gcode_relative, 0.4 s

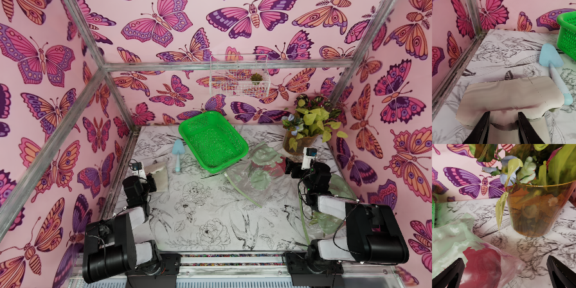R 387 -310 138, 95 4 -31, 1 -100 -8, 91. L 339 383 101, 89 16 -42, 18 -98 1, 30. Camera -121 50 891, 63 1 -78, -1 -100 -2

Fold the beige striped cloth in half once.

T2 G91 G1 X-11.7 Y-2.0 Z-19.2 A-1.2 B6.8 C0.3 S27.1
